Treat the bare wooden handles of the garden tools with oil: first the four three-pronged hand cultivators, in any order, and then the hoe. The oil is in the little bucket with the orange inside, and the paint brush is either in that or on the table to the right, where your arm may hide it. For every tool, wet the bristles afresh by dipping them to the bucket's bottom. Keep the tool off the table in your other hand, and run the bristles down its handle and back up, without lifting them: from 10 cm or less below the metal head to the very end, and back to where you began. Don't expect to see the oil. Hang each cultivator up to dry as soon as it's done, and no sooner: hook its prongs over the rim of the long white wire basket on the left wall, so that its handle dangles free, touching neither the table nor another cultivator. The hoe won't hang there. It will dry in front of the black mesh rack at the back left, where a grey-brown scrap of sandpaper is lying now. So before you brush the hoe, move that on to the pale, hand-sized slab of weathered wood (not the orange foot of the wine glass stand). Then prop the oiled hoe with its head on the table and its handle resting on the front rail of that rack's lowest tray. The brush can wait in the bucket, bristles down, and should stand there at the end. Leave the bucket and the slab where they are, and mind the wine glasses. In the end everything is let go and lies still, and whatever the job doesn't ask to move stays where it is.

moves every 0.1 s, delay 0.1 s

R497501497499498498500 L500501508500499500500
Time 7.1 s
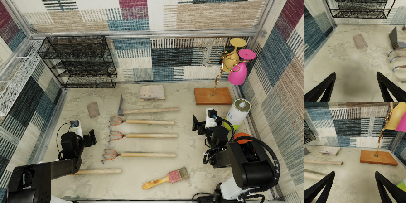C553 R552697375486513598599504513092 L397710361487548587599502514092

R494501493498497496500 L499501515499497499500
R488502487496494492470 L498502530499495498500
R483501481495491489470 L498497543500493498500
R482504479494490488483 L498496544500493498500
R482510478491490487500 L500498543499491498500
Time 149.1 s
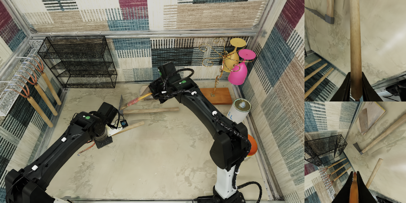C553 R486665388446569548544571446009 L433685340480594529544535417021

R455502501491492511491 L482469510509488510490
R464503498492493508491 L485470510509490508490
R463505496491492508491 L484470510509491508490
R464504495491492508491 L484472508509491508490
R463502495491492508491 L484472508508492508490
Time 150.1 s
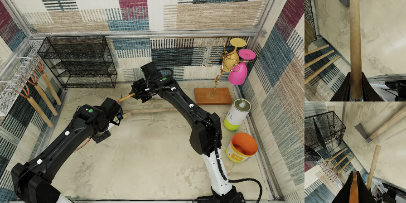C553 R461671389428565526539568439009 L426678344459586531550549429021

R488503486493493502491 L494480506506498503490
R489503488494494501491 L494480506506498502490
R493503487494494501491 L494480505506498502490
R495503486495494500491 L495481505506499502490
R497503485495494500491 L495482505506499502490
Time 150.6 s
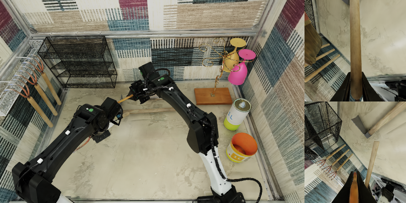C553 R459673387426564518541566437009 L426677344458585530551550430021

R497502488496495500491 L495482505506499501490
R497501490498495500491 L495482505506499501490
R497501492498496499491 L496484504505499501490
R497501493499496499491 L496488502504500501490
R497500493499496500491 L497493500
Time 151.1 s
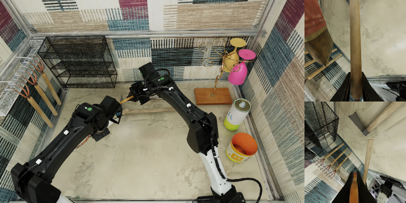C553 R459673385425565515542564435009 L425674345457584534550554432021

R497501493499496500491 L498496499
R497501494499497500491 L499497498
R498501496 L499497498
L499497499
hold
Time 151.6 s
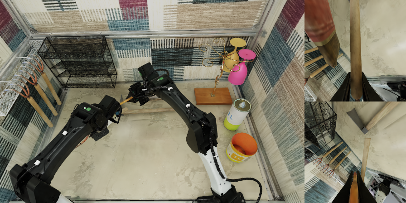C553 R458673383425565512545563436009 L425673345457583535550555433021

hold
L501502500
L501502500
L500502500
L500502500
hold
L501502500
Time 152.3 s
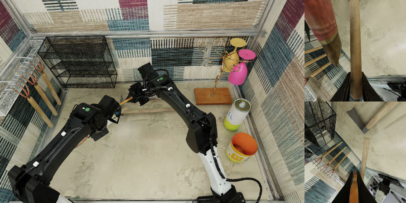C553 R458673383425565512545563436009 L425672345457583535550555433021

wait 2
R501501500500500499491
R503502498
R506506495499498496491
R509510491498497494491
R510511489498496493491
R510512489498496494491
R509509492498497495491
R507508493499498496491
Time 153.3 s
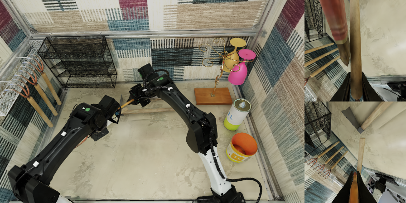C553 R459675381427568508549560437009 L425673345457583535550554432021

R511509498500500494491
R514512503502502491491
R522515513505507487491
R530518522509511483491
R536519529511514480491
R540519532513516478491
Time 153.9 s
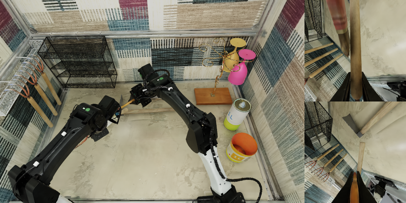C553 R461677383432572514550560438009 L425673345457584534550554432021

R541516533514518477491 L499499502
R540514531514518477491 L499499502
R537511526514518477491
R534508522514518477491
R531505517514519478491
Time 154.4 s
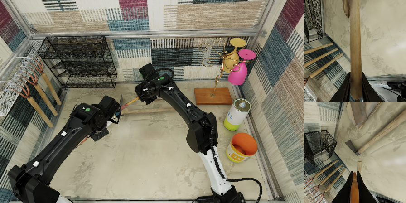C553 R472681394454581537552558437010 L425673345457583535549554432021

R527503511513520479491
R522503503510521482491
R521503498507522484491
R519504495503520489491
R519505493499519493491
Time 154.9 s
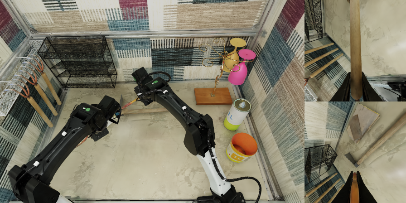C553 R475683396478582553550556434010 L425673345457583535549554432021

R517505494497515496491
R515505494497511497491
R510504494495504500491
R506504492493498502491
R503504491490492506491
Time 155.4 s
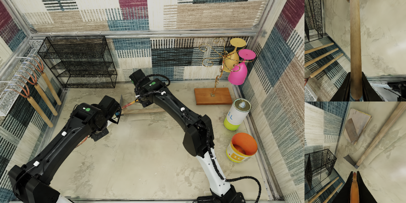C553 R475684394480583551543555428010 L425673345457583535549554432021

R501503489487488510491
R501502487486486512491
R499500484485485513491
R493498478485485513491
R489496473485484514491
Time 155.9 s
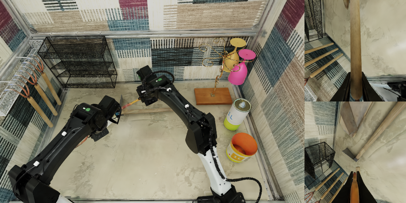C553 R474684393459584536543552427010 L425673345457583535550554432021

R485494467485484514491
R483492464484484515491
R483491463485485514491
R485491464486486512491
R488492468488488509491
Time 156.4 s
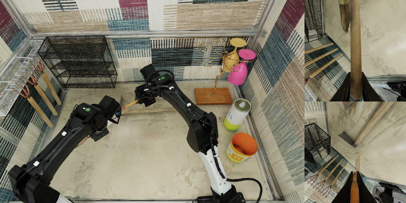C553 R466681385439578517545551427010 L425673345457583535550554432021

R492495473491491506491
R492495477494491505491
R492495480497490504491
R492495481499490504491
R491494481500490504491
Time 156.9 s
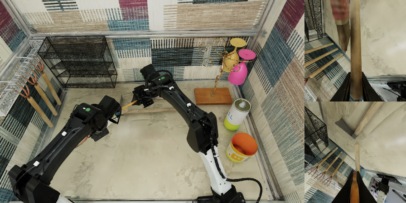C553 R463679382432573509547552428010 L425673345457583535550554432021

R491495482500491503491
R491495485503490503491
R491494488505490503491
R493495489504491502491
R495497489503492502491
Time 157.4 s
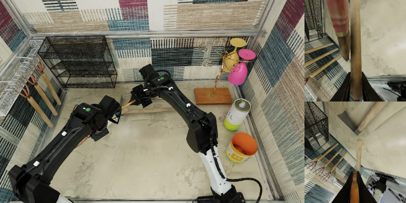C553 R461677381429570508549557434010 L425673345457583535550554432021

R496498488501493501491
R497499487500494500491
R497500487499495500491
R497500487499495500491
R498500487499495500491
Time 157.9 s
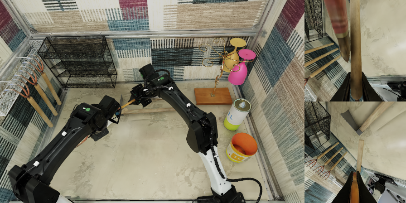C553 R460676382428569509550559437009 L425673345457583535550554432021

R498500487498496500491
R500501488498496499491
R501501490498497499491
R501500491498498499491 L501499502
R501500492 L500499503
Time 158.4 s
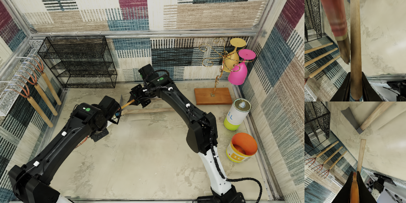C553 R460676381428569507551560438009 L425673344457584533550553431021

R501500493 L500499503
R501499493 L500499504
R501498494 L500499504
R501499494 L500498504
R500499495 L500498504
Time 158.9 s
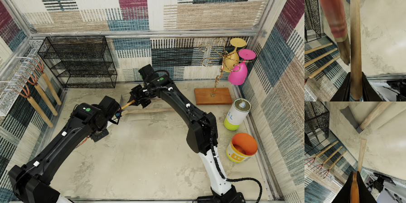C553 R460676380428569507551560438010 L425673344457584533549552431021

R501501496 L500498504
R501502497 L500498504
R500502498 L500499504
R500502498 L500499504
R500502498 L500499504
R500502498 L500499503
R500501499 L500499503
